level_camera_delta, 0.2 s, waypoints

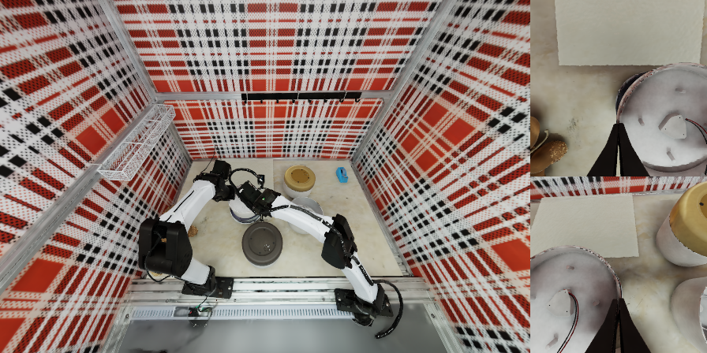R -24 659 411, 2 75 66, 100 1 -4, 4. L -185 660 422, 2 94 34, 100 -1 -3, 3. Camera 796, 0 77 64, 100 1 0

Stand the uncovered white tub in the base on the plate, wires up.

R499508501501500500496 L499507501501500501497
